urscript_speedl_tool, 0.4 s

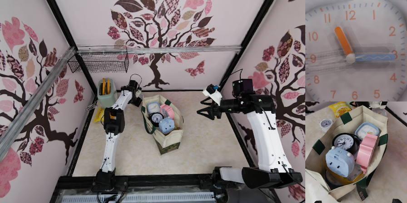R 239 512 388, -73 57 36, 49 7 87, 70. L -150 823 671, 2 94 35, 90 13 -41, 68. Camera 891, 0 77 64, 100 1 0

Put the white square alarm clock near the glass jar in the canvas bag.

speedl(in_tool([0.000, 0.000, 0.000, 0.00, 0.00, 0.00]), a=5) # right
rq_move(59) # right
speedl(in_tool([0.020, 0.009, -0.171, -0.05, 0.10, -0.32]), a=5) # left
rq_move(135) # left
